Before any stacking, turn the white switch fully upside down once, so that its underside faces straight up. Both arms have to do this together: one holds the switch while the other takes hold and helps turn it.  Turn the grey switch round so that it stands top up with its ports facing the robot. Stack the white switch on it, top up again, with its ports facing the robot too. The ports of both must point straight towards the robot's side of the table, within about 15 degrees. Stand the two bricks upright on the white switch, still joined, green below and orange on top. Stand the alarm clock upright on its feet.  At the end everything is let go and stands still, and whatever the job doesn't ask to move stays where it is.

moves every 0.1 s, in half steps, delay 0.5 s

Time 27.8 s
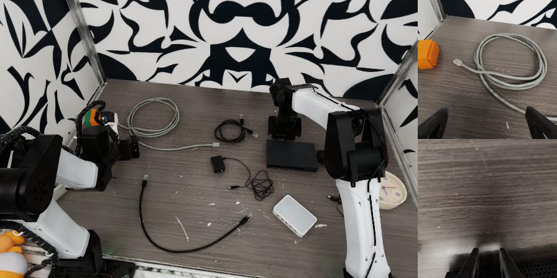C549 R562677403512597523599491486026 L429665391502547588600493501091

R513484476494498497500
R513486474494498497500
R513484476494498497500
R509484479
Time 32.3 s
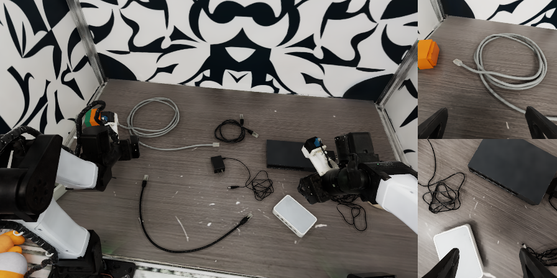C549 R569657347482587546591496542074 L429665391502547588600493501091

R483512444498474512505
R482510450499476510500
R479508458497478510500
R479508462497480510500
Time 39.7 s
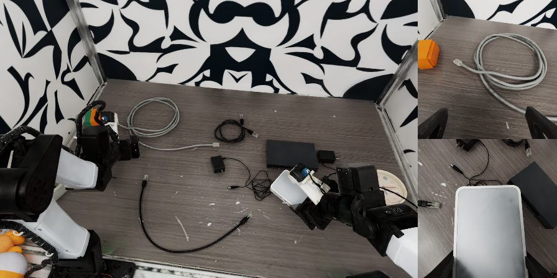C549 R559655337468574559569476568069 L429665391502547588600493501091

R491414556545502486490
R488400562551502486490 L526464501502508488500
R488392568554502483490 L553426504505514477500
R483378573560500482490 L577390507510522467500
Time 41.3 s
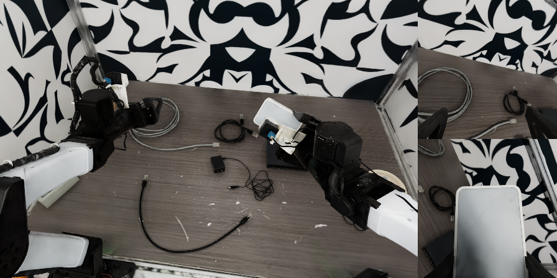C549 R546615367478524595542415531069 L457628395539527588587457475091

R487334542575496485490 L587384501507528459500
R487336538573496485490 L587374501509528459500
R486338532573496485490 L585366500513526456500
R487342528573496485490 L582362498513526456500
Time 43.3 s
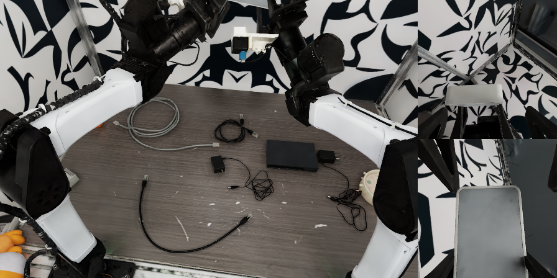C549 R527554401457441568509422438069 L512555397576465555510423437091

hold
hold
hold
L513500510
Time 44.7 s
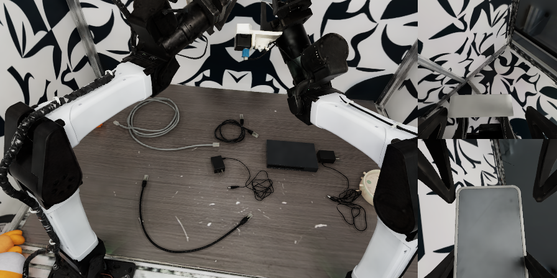C549 R529552400458438566508425435069 L516551400575461553507425434091

R502496498 L516510512495498505500
L511514509495498505500
L507518507495496505500
L507516507495496505500
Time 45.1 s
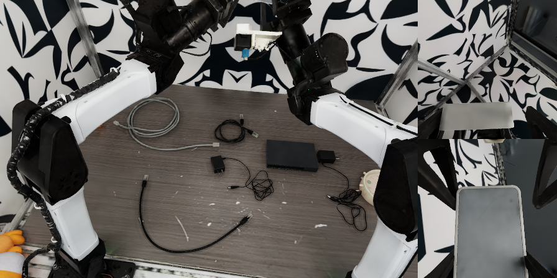C549 R529552400458439567508424435069 L518550401575460553507425434091

L507516507495498505500
L507516505495498505500
L505512505
L502508504
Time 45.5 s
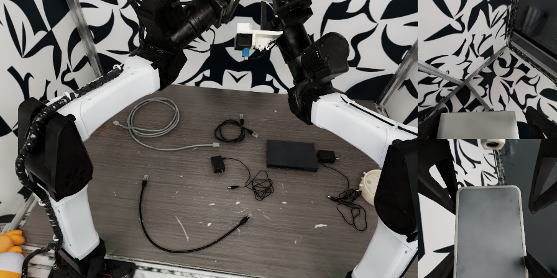C549 R529551400458438567508424435069 L519549402575460553507425434091

L502506502
hold
hold
hold
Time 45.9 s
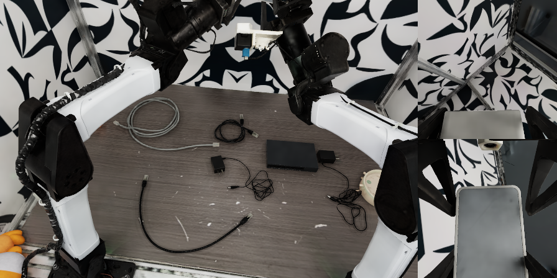C549 R529551400458438567508424435069 L520550403575462554508424435091

L500500500502500500465
L500500500502500500465
L500500500500500500481
L500500500500500500487
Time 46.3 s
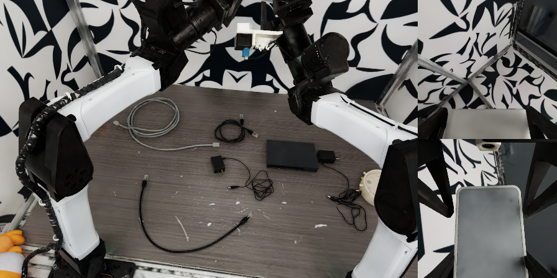C549 R529551400458438567508424435069 L520551403575463555509424436091

L500500500500500500487
L500500500500500500487
R499490494510498499490 L499492494510500497490
R499482488520498496490 L499482488520500496490
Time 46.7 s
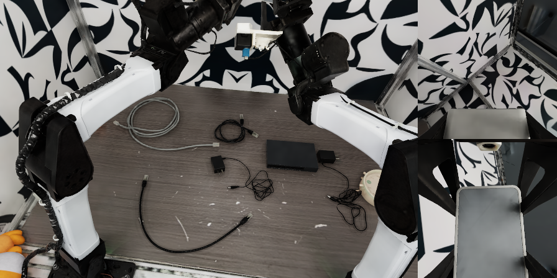C549 R529551400458438567508424435069 L520551403575463555509424436069

R498466480535498492490 L497468478535500490490
R495456472547498488490 L494460470547500488490
R494452470553498487490 L494458467553498487490
R494454467555498487490 L494460465555500487490
R496454464557498487490 L495460462557500487490
R497452462557498487490 L495458462557500487490
R497452460557498489490 L497456462557500487490
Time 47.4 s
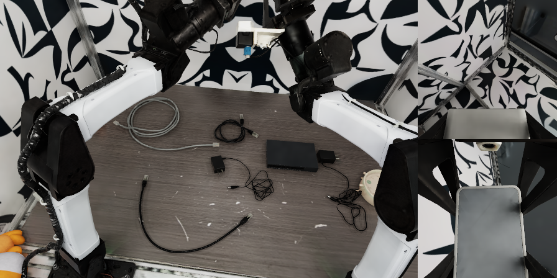C549 R529548398456434561505430429069 L520548401574456551506429429069

R497452460557498489490 L497458460555500487490
R497456460555498489490 L497462462555500489490
R496460464551498490490 L498466464551502490490
R497470474543498491490 L501476474543502493490
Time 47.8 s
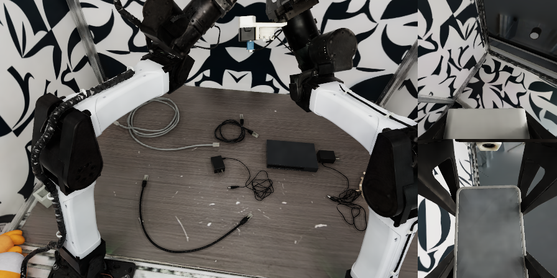C549 R528540395450425542501451413069 L519540397569438538502450414069

R498478482533498492490 L502484482533502494490
R498496498518498496490 L503500496518502500490
R499508510 L505512507
R500514520494496503490 L506518517495502505490
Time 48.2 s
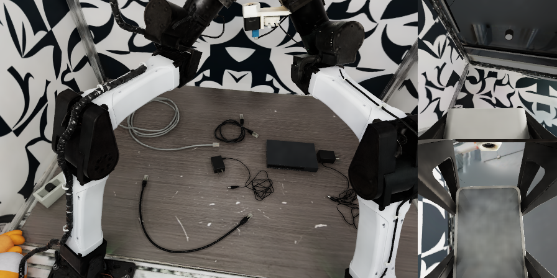C549 R528530388443420517499480402069 L519530391563424517500478402069

R501516524491496505490 L509520523493502507490
R501516526491496505490 L507520525491502507490
R501516528489496505490 L507520525491502507490
R501516528488496503490 L507518525489502505490
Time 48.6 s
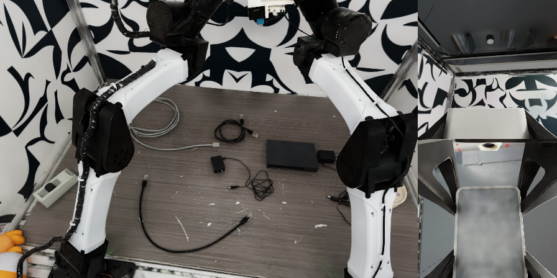C549 R527525382438421500498502400069 L518524385558419499499500400069

R501512526488498503490 L507516523489504505490
R500508520490498503490 L506512517491504505490
R500504514492498501490 L505510511492504503490
R501502508494498501490 L505506505494504503490
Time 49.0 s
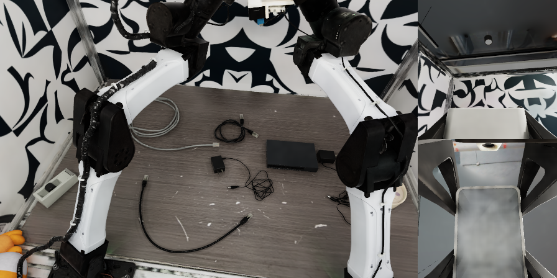C549 R527525382438421498499503400069 L518524384558419498499502400069

R500500504 L504504503
L504504501
L504504500
L504504500
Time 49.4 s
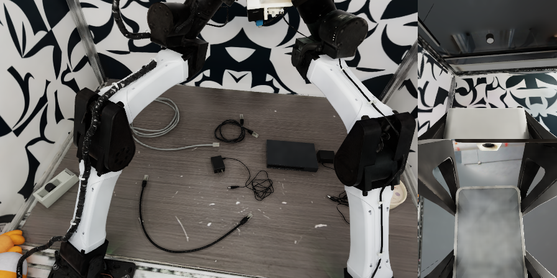C549 R528526384439421500499501400069 L518526387559419500500500400069

L504502498
L503500496
L503500496
L503500496
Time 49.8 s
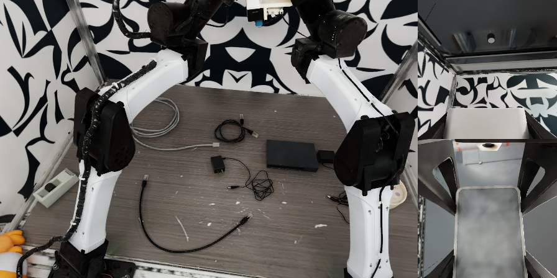C549 R528526385439421501499500400069 L518526387559419501500499400069

R500498496 L503500496
R500498496 L503500496
R499498494 L501500496
R499498494 L501500496500502502523
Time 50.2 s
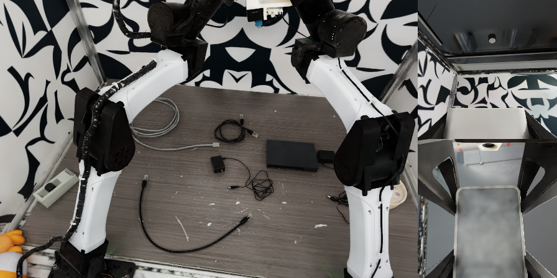C549 R528527385439421502499499400069 L518526388559419502500497400069

R500498496 L501500496502500502523
R500498496 L500498498504496500516
R496500497508508497490 L492492499505490495500
R494500499508508497490 L490490499507488493500
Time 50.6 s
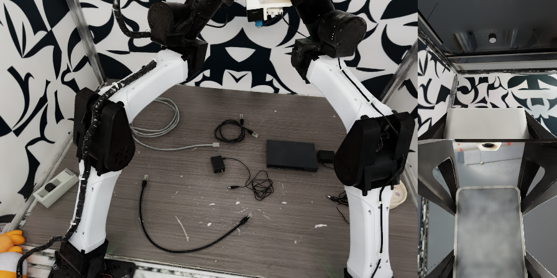C549 R528527386439420502499498400069 L519527388559420502499497400069

R496500499508508497490 L490488499505488493500
R496500499506508497490 L472512499505490493500
R496502500504506498490 L454538500503492494500
R496502500 L447544492503496496500
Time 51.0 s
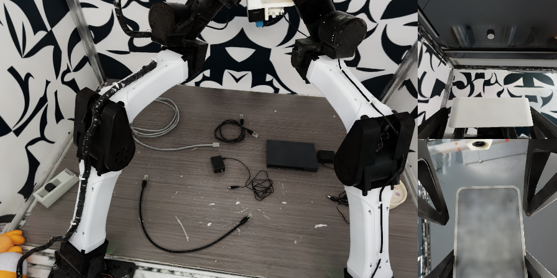C549 R528526385441419501504496400069 L520528388563422500493494400090

R496502502 L426526473507494495500
R496502502 L413502448512494497500
R496502502 L419480431516496496500
R498514531485500494490 L425480431512494502500
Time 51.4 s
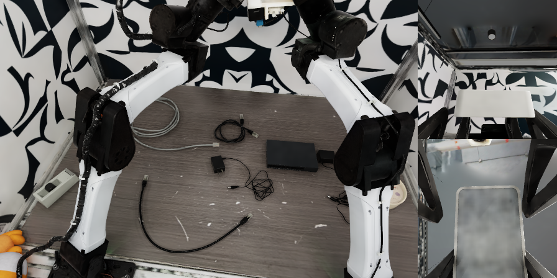C549 R529526385441419501501498400069 L521532390563422503496494400090

R501524558471502492490 L432498438505490511500
R499526561471500492490 L447504450502490514500
R503536576463502491490 L448510458500488518500
R508540582459502491490 L451518466497486525500
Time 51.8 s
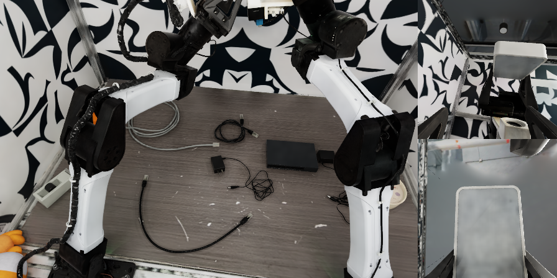C549 R529526385441419501499499400069 L515548395567426513502485401090

R507538572463500493490 L458522471495488523500
R507544574461500493490 L456522473493486525500
R509546573459500493490 L458528473491484527500
R508544566463498493490 L463528474493486525500
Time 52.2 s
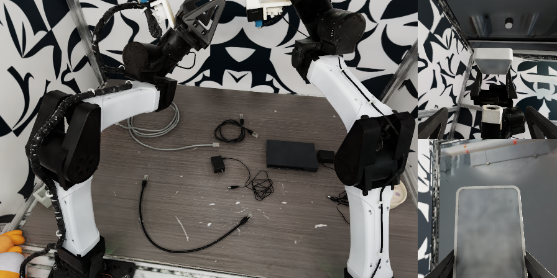C549 R528528391439422510498489401069 L505553390570431518508482402090

R510552567459498493490 L461528477493486525500
R513558569457498495490 L459536479491486527500
R511554559463498496490 L463534480491488525500
R513558557461498497490 L461536479491486527500
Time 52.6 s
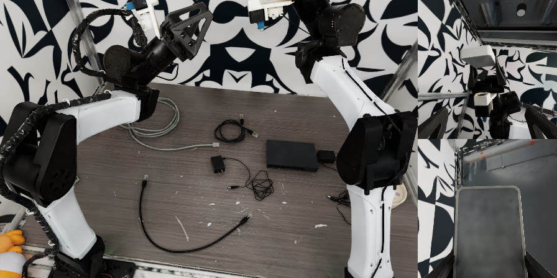C549 R529533402436427525495472404069 L499560389577443529518475405090

R517562558459498497490 L461538477492486529500
R516558550464498498490 L465536480491488525500
R520562548462498499490 L463538480491486527500
R520568548460498499490 L462546483488486530500
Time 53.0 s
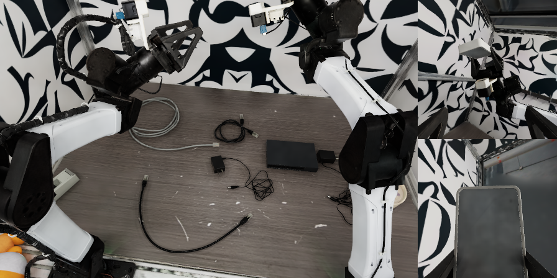C549 R530541412434436540492454412069 L492569387581457540529469409090

R517558540464498500490 L466542482489488528500
R519558538464498500490 L461544481489486528500
R521562538462500501490 L461550481488486530500
R520558532466500502490 L466546482489488528500
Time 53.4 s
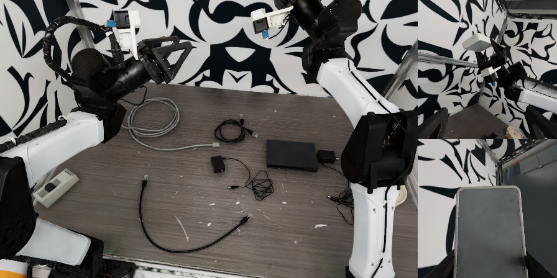C549 R532549421434446552489438422069 L486576386582471550540466415090

R524566531464500502490 L462546483490486530500
R526572529462500503490 L458550483488486532500
R525558523468500504490 L460542485491486527500
R527562521464500504490 L458542485489484528500
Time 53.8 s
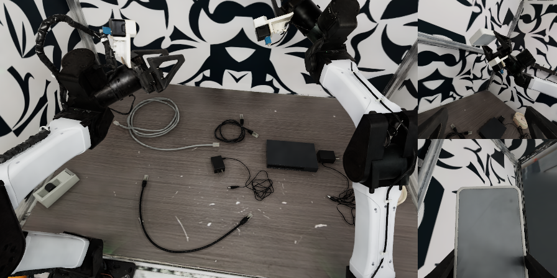C549 R535559429434459562486425436069 L480585385580487558551464422090

R527566519462500505490 L458544485490484530500
R522560513466500504490 L462534485491486527500
R526566511464500504490 L458534485492486529500
R528572511463502507490 L454534486492484531500
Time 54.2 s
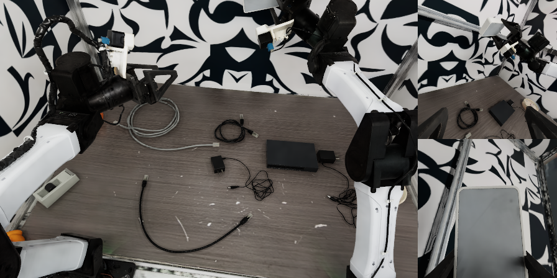C549 R538570434435473571484414452069 L473595384576505564562465430090

R525558507468500506490 L458518489497486527500
R527562503467502508490 L456516489497486529500
R528566501465502508490 L453518492496484531500
R524558499469502508490 L459508493499486526500
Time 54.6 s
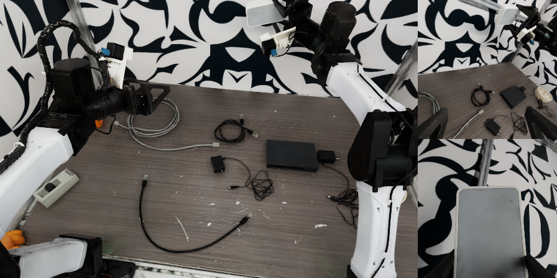C549 R541581438436487576482407469069 L467606382569523568572466439090

R526560495467502508490 L455512493497486529500
R529564492463504509490 L451516494496484531500
R523556491467504508490 L457506497499486526500
R527560487465504508490 L453512498497484529500
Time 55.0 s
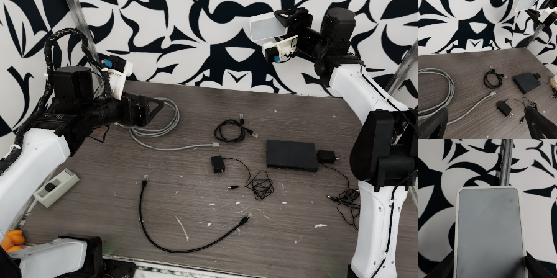C549 R545593440438502578481403487069 L461616380559540569580471448090

R528566482463504509490 L450518500496484531500
R522556483467504510490 L456512501497486525500
R526560479465504510490 L454522502495484527500
R525564475463506511490 L450532502492482529500
